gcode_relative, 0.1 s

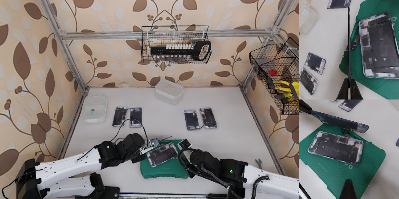R 140 -86 129, 53 50 -68, 68 -74 -1, 0. L 186 96 136, 56 -39 -73, -82 -38 -43, 2. Camera -176 18 893, 66 7 -75, 7 -100 -4

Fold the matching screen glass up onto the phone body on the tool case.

T1 G91 G1 X0.7 Y-0.6 Z-0.3 A-0.1 B-0.1 C0.2 S0.0
T2 G91 G1 X0.9 Y0.8 Z1.8 A-2.2 B4.6 C0.1 S0.0
